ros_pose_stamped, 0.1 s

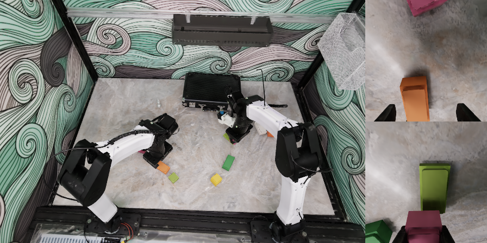R 363 -169 48, -1 0 -100, 69 -72 -1, 31. L 250 155 52, 7 2 -100, 82 -57 4, 60. Camera -101 34 873, 55 4 -83, 5 -100 -1
right_pose: {position: {x: 0.3625, y: -0.1690, z: 0.0481}, orientation: {x: -0.927, y: -0.375, z: 0.005, w: 0.003}}
right_gripper: {position: 0.0307}
left_pose: {position: {x: 0.2495, y: 0.1551, z: 0.0524}, orientation: {x: 0.886, y: 0.462, z: 0.034, w: 0.007}}
left_gripper: {position: 0.0604}

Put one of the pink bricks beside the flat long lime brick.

right_pose: {position: {x: 0.3626, y: -0.1692, z: 0.0481}, orientation: {x: -0.927, y: -0.375, z: 0.005, w: 0.003}}
right_gripper: {position: 0.0259}
left_pose: {position: {x: 0.2273, y: 0.1481, z: 0.0460}, orientation: {x: 0.872, y: 0.490, z: -0.006, w: -0.007}}
left_gripper: {position: 0.0602}
